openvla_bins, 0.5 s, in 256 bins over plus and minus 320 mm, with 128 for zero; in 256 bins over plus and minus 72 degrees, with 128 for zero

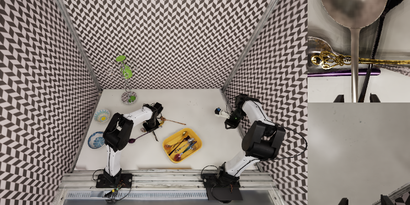R 486 152 845, 1 63 78, 64 -60 48, 34. L -12 196 913, 4 62 78, 87 -41 28, 25. Camera 871, -1 -63 -78

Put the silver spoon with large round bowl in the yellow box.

128 128 128 128 128 128 94 128 130 129 127 127 128 70
